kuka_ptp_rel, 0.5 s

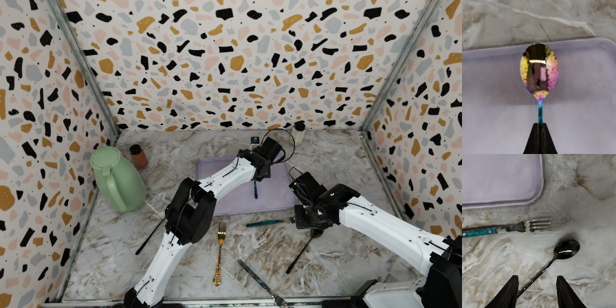R joints 34 80 56 -55 12 33, 245 -183 105, 29 -5 -96, -2 -100 5, 39. L joints -41 138 119 -43 -20 -37, 469 -35 72, 57 -4 -82, -1 -100 4, 4. Camera -111 68 875, 64 -2 -77, -2 -100 0

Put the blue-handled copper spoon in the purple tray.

R: PTP_REL {A1 21.89, A2 -12.49, A3 -4.04, A4 -11.38, A5 7.15, A6 18.47}
R: GRIP(40.0)
L: PTP_REL {A1 0.15, A2 3.05, A3 -3.64, A4 5.01, A5 -0.09, A6 0.05}
L: GRIP(0.0)
